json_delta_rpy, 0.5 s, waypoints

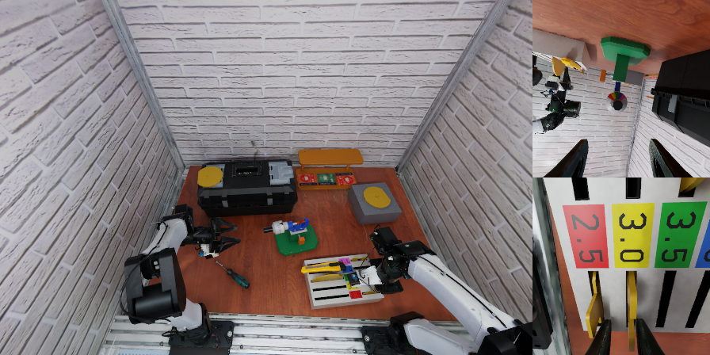R 150 -268 76, -2 0 -100, 99 13 -2, 21. L 276 217 158, 23 -89 -39, 93 32 -18, 54. Camera -91 82 894, 65 3 -76, 3 -100 -2

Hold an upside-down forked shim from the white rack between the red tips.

{"right": {"position": {"x": 5.7, "y": 0.5, "z": -1.9}, "rotation": {"roll": 0.0, "pitch": -0.9, "yaw": 0.2}, "grip": 0.25}, "left": {"position": {"x": -0.1, "y": -0.1, "z": 0.0}, "rotation": {"roll": -0.1, "pitch": 0.1, "yaw": 0.0}, "grip": 0.62}}
